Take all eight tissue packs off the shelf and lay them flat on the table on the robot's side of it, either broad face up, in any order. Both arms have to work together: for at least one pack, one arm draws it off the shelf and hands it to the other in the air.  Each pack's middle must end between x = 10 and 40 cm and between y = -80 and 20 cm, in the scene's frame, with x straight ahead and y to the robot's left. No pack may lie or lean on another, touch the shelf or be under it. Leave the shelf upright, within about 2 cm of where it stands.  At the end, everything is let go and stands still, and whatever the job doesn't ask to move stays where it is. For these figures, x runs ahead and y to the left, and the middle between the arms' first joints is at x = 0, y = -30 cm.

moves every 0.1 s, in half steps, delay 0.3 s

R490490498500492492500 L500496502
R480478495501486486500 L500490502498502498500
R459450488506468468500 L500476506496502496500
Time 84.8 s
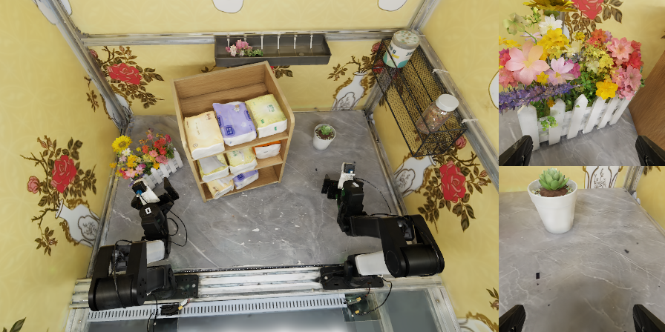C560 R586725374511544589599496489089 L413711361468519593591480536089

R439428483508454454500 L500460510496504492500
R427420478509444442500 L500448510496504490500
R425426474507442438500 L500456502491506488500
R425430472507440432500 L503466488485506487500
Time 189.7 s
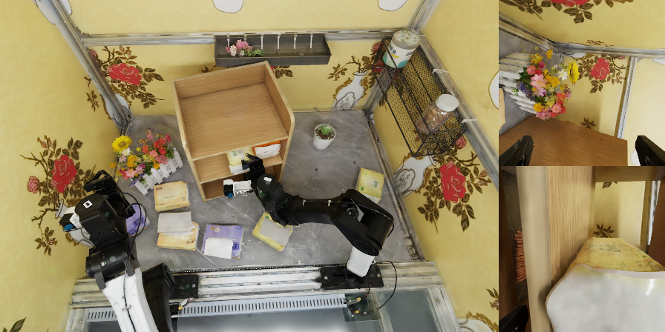C560 R494699376454516587492401514082 L404662335460537584483407533088

R509550442489494485500
R512552426487494483500
R514550425487494483500
R517550429487494483500
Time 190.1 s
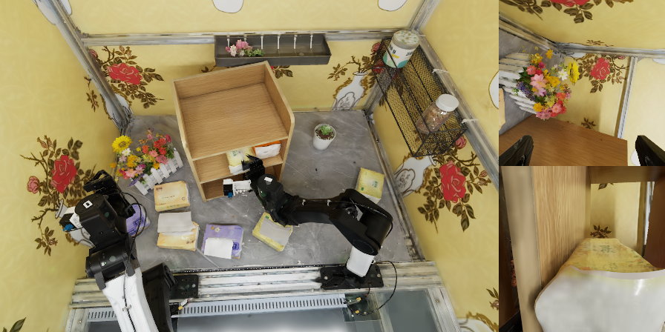C560 R494698375453514587494401513073 L404662335460537584483407533088

R519544445489496483495
R518540457491496486495
R513530471497498488490
R513522477501498488490
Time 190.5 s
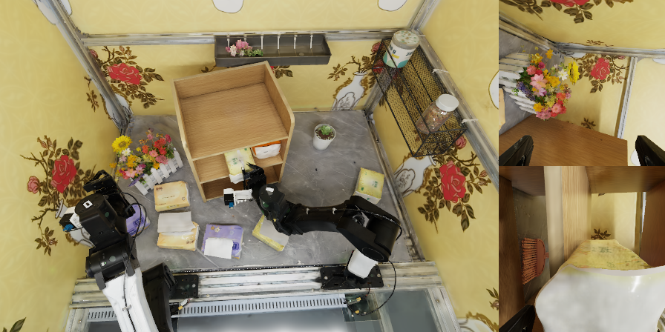C560 R494698367451515586494401514073 L404662335460537584483407533088

R511512481504498492490
R509504484508498492490
R509498486510498494490
R507494488510498494490
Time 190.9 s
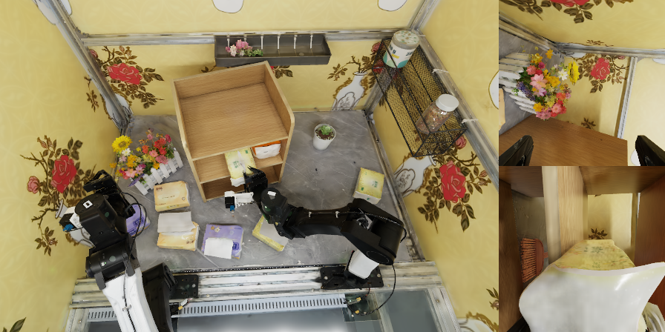C560 R495696364451513586495401512061 L404662335460537584483407533088

R507490486510498496490
R505486486508498498490
R503486484506498498490
R503484484506496500490
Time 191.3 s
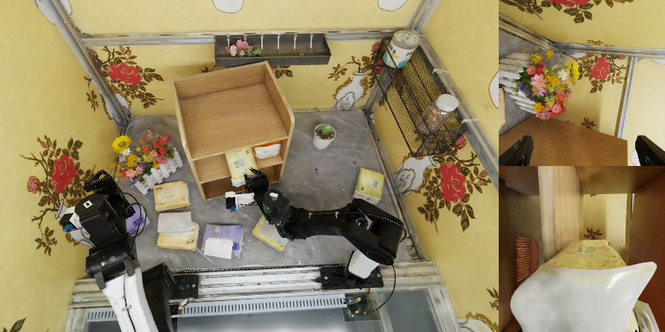C560 R495695364451510587495400509049 L404662335460537584483407533088

R503484484506496500490
R503486486504496500495
R503484486504496502495
R503484486504496502495
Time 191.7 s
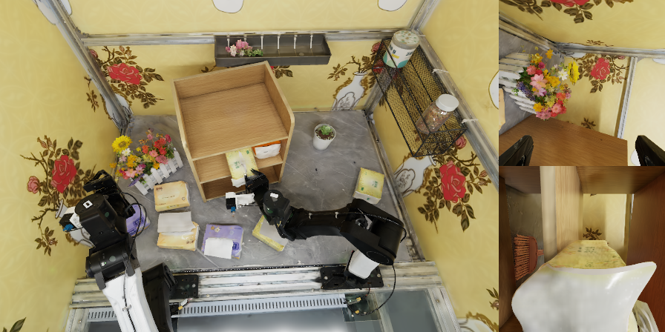C560 R496695364452509587494400507043 L404662335460537584483407533088

R503484486504496502505
R501484488504496502500
R496486490
R498492494
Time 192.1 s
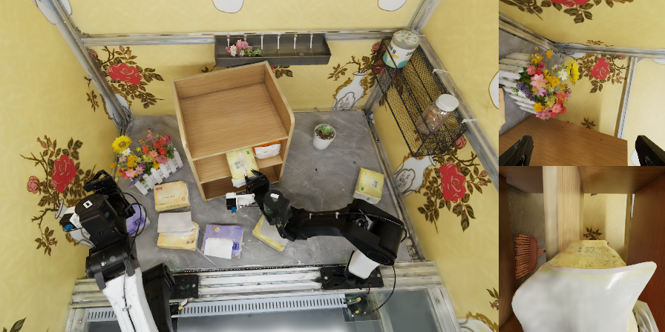C560 R496695364452509587493400507043 L404662335460537584483407533088

hold
hold
hold
hold
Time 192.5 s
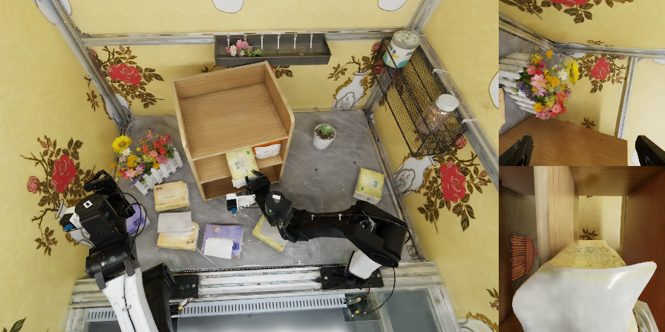C560 R496693362451507587494400505043 L404662335460537584483407533088

hold
R503498486
R507494472
R517492437
R526488411
R551502408496502496500
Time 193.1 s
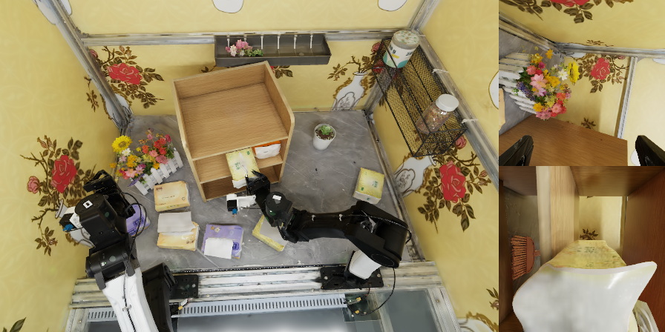C560 R496693361450507586494400505043 L404662335460537584483407533088

R570518421490504492500
R600546465481502483500
R616566494473498477500
R631590514465490470500
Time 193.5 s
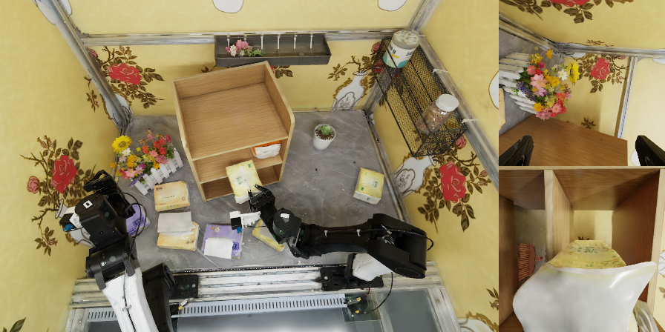C560 R500689345445505583496400503043 L404662335460537584483407533088

R635608519460482466500
R630632510454476466500
R620650496448468467500
R603660479443464469500
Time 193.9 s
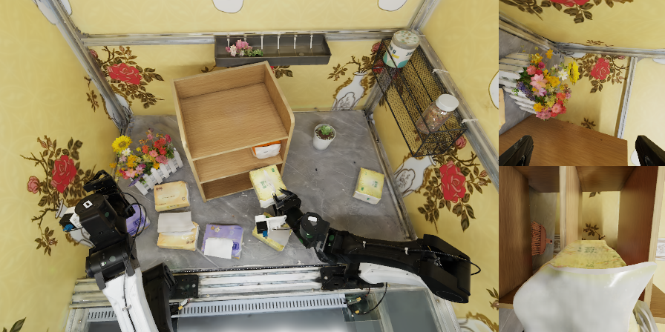C560 R521692345447512584493401510043 L404662335460537584483407533088

R588658466443460475500
R542640458455460486500
R506622458464462494500
R478596465474468499500
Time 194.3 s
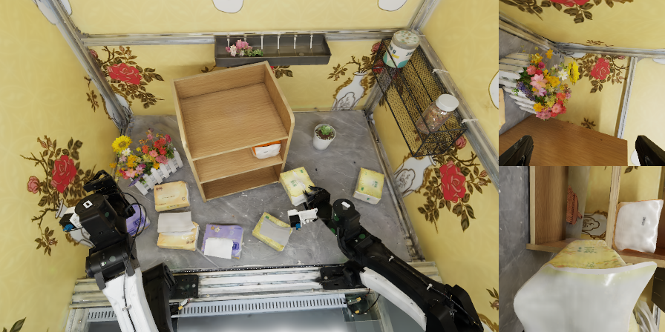C560 R544704351450529581484404525043 L404662335460537584483407533088

R477558483486478501500
R482522503494490502520
R487506513496496502520
R491508512488500499532
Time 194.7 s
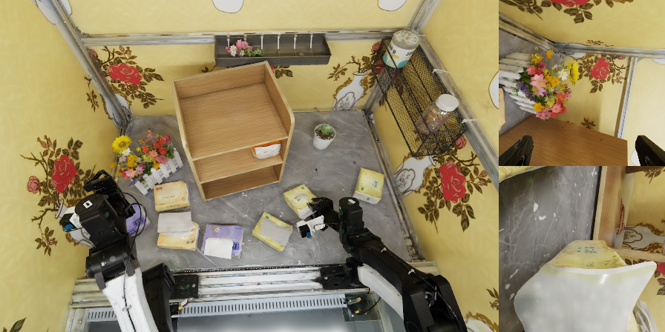C560 R551726347443550565473414543043 L404662335460537584483407533088

R491512512482502497520
R494512508482502497517
R500522502480504497507
R504528494480504497500
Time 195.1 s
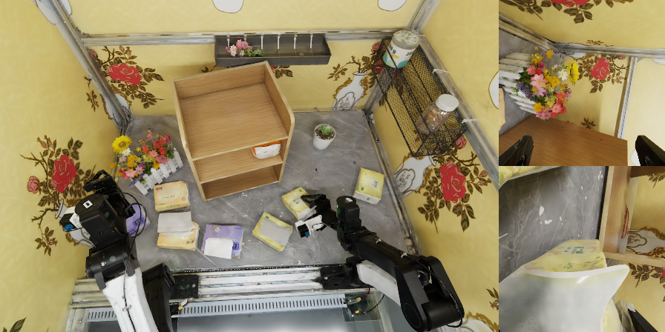C560 R550729348442552563472415544071 L404662335460537584483407533088

R504528492480504497500
R504524492482504497500
R504522492482504497500
R502522494484502497500
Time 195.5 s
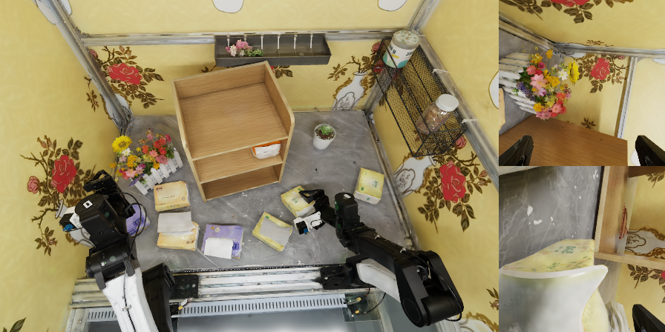C560 R549727350442552562472415544088 L404662335460537584483407533088

R502520494486502497500
R502516492488502497500
R502510494494500500500
hold
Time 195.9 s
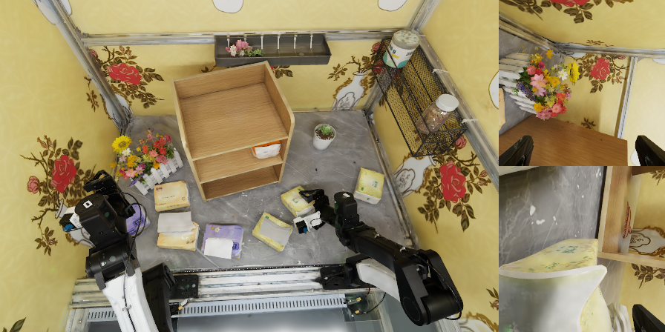C560 R549729350442555561472417548088 L404662335460537584483407533089

hold
hold
R502498496498500498500
R504500492496498496500
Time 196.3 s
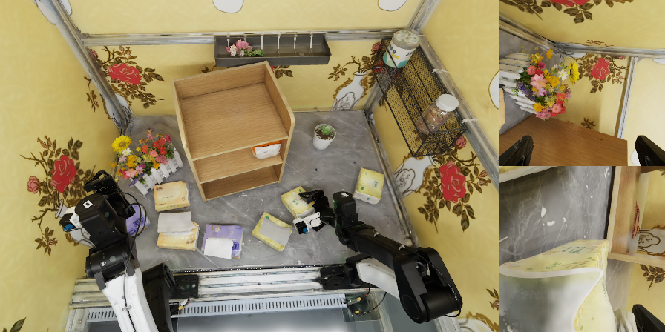C560 R549730349443558559471419551088 L404662335460537584483407533089

R513500485492498492500
R523502479491500488500
R527496473487500485500
R532492467485500483500
R534462464485498485500
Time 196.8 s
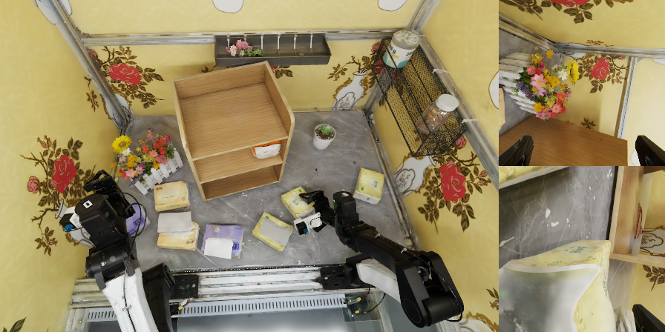C560 R550730348444559558470420553088 L404662335460537584483407533089

R534438462487498487500
R515414471496502492495
R491410476500504496495
R458416494508514500490
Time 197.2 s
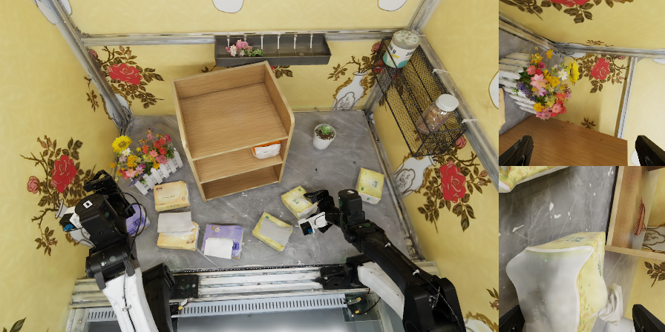C560 R554723346448563557467423555088 L404662335460537584483407533089

R439414519520526503490
R426408540530538507490
R427392563539548512490
R420368574551556521490
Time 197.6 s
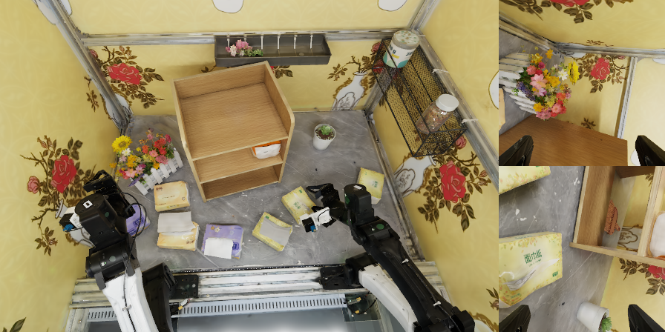C560 R551706344447558561466419548081 L404662335460537584483407533089

R414350578559558527490
R424362578555554529490
R440378579549550528490
R473406569537538526490
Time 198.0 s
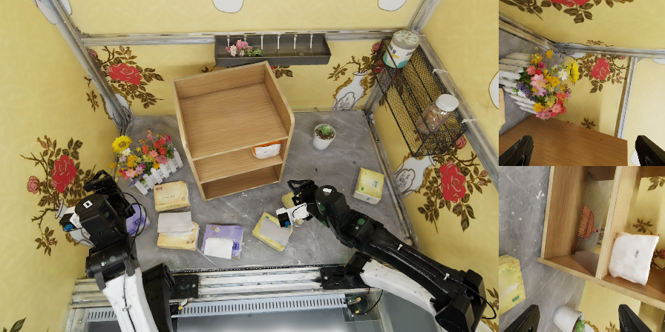C560 R531693347452549573471413539063 L404662335460537584483407533089

R491434554525528521490
R503454530517516517490
R505464520511512513490
R505468512510508510490
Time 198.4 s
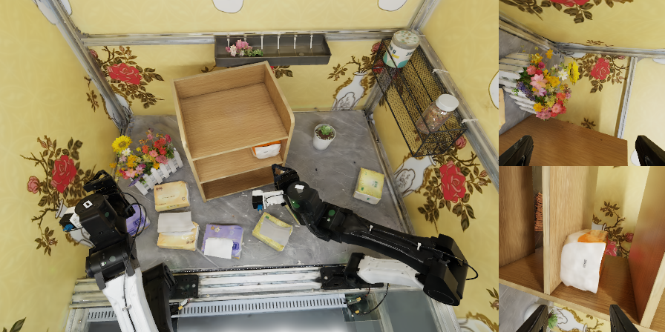C560 R519682357463531588482405526048 L404662335460537584483407533089

R505474512508508508490
R506476510508506506490
R506476510508506506490
R504480508506506506490
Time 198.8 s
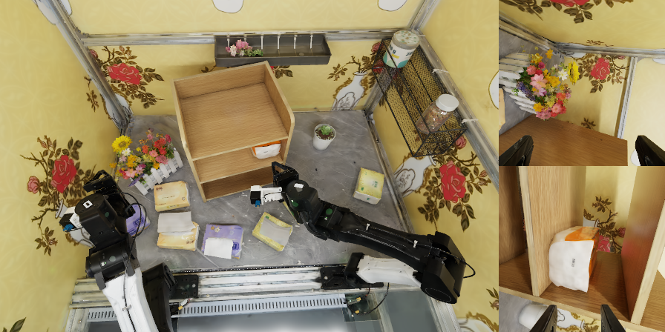C560 R519680359465527590486404524033 L404662335460537584483407533089

R504486506504504504490
R502494504502502502490
R502500502500500500492
R500502500500500498493
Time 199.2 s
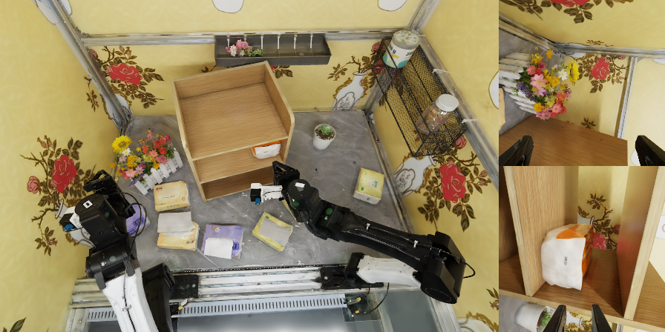C560 R519677360466524591489403521019 L404662335460537584483407533089

R500504498500500498495
R498504498500500498495
R498504498
R498504498
